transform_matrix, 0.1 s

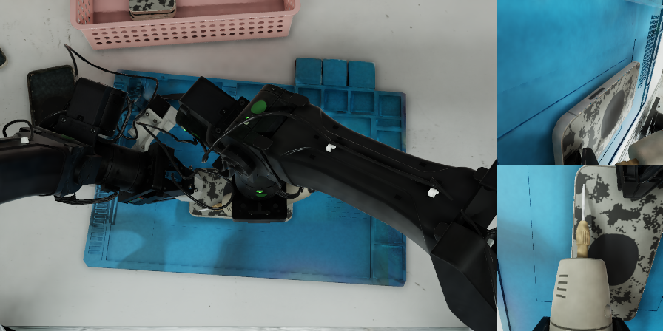R 216 -20 70, -1 2 -100, 100 0 -1, 35. L 248 69 21, -5 -80 -60, -4 -60 80, 0. Camera -5 -6 859, 32 0 -95, 0 -100 0
right matrix: 0.003 1.000 -0.012 0.216 1.000 -0.003 0.018 -0.020 0.018 -0.012 -1.000 0.070; gripper: 0.035
left matrix: 0.998 -0.041 -0.053 0.248 -0.067 -0.595 -0.801 0.069 0.001 0.802 -0.597 0.021; gripper: 0.000

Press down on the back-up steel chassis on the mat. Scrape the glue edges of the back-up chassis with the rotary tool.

right matrix: 0.039 0.999 -0.037 0.210 0.998 -0.040 -0.040 -0.050 -0.042 -0.036 -0.998 0.063; gripper: 0.000
left matrix: 0.998 -0.030 -0.050 0.248 -0.058 -0.617 -0.785 0.072 -0.007 0.786 -0.618 0.017
